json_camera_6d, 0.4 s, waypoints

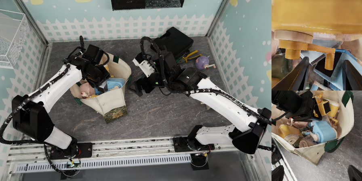R 5 -38 719, -71 3 71, 59 -52 61, 94. L -162 -52 856, 18 18 97, 77 -64 -3, 44. Camera 873, 0 -49 -87
{"right": {"position": [0.005, -0.038, 0.719], "rotation": [-0.388, -0.851, -0.354, 0.592, -0.525, 0.612], "gripper": 0.094}, "left": {"position": [-0.162, -0.052, 0.856], "rotation": [-0.617, -0.745, 0.255, 0.765, -0.643, -0.028], "gripper": 0.044}}

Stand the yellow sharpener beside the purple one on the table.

{"right": {"position": [0.005, -0.038, 0.719], "rotation": [-0.388, -0.851, -0.354, 0.592, -0.525, 0.611], "gripper": 0.095}, "left": {"position": [-0.160, -0.057, 0.864], "rotation": [-0.624, -0.748, 0.229, 0.760, -0.648, -0.045], "gripper": 0.000}}
